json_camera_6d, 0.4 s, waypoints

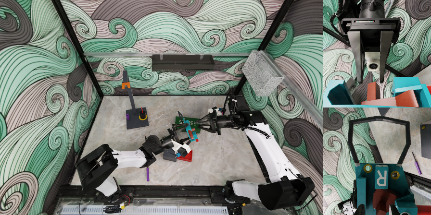R 182 82 681, -87 17 47, 39 82 42, 27. L 132 118 681, 90 -44 5, 38 82 43, 83. Camera 879, 0 -64 -77
{"right": {"position": [0.182, 0.082, 0.681], "rotation": [0.310, -0.549, 0.776, 0.389, 0.818, 0.423], "gripper": 0.027}, "left": {"position": [0.132, 0.118, 0.681], "rotation": [0.234, 0.367, -0.901, 0.379, 0.819, 0.432], "gripper": 0.083}}

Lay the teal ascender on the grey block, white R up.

{"right": {"position": [0.160, 0.088, 0.700], "rotation": [0.329, -0.538, 0.776, 0.390, 0.826, 0.407], "gripper": 0.028}, "left": {"position": [0.132, 0.118, 0.681], "rotation": [0.233, 0.365, -0.901, 0.381, 0.818, 0.430], "gripper": 0.073}}
